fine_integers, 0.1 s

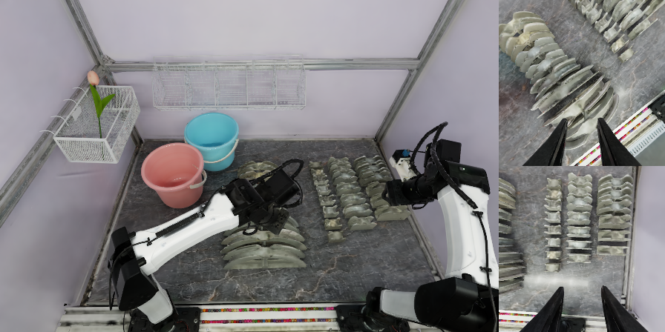R 278 -367 239, 43 4 -90, 7 -100 -1, 48. L 223 -13 216, 36 -29 -89, -60 -80 2, 40. Camera -122 62 864, 64 -1 -77, -1 -100 0
27780,-36735,23897,-30421,-1103,-6860,4814,22324,-1307,21551,27462,-9159,6617,3958

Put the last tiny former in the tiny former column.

27796,-36737,23907,-30399,-1111,-6883,4880,21376,1626,23643,28190,-8336,6907,3878
